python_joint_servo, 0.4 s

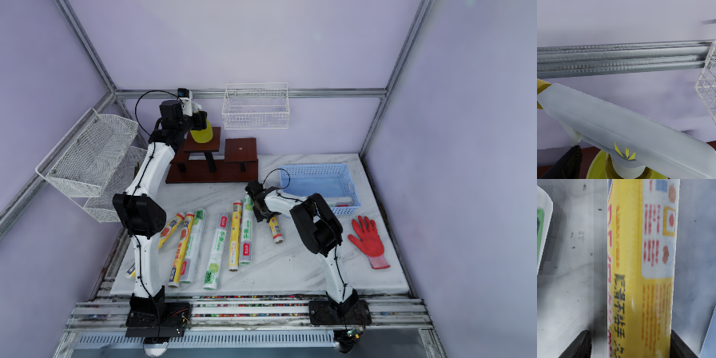R joints 37 122 84 -36 15 17, 386 -66 19, 35 -5 -94, 27 -95 15, 55. L joints -8 130 138 -25 0 0, 650 217 356, 95 -13 -29, -13 -99 0, 73. Camera -119 -71 884, 63 0 -78, -1 -100 -1
right.servo_j([0.641, 2.124, 1.461, -0.629, 0.260, 0.297])
right.gripper.move(0.055)
left.servo_j([-0.133, 2.268, 2.417, -0.430, -0.003, -0.003])
left.gripper.move(0.073)

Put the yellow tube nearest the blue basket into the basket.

right.servo_j([0.631, 2.140, 1.478, -0.637, 0.255, 0.312])
right.gripper.move(0.054)
left.servo_j([-0.131, 2.267, 2.435, -0.457, -0.001, -0.003])
left.gripper.move(0.080)
